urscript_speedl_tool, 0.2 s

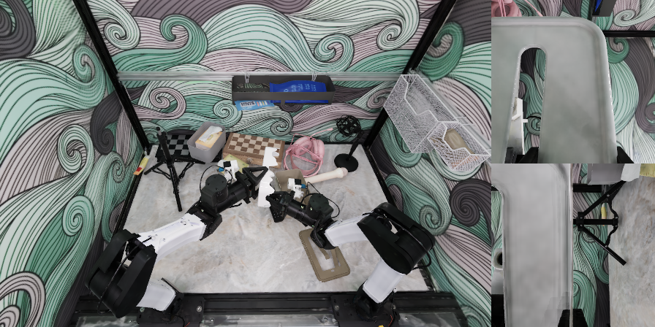R 75 699 457, -85 0 52, 0 100 0, 2. L 59 600 465, 80 0 59, 0 -100 0, 51. Camera 878, 0 76 65, 100 0 0

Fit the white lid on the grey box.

speedl(in_tool([0.000, 0.000, 0.000, 0.00, 0.00, 0.00]), a=5) # right
rq_move(178) # right
speedl(in_tool([0.000, 0.004, 0.000, 0.00, 0.00, 0.00]), a=5) # left
rq_move(227) # left
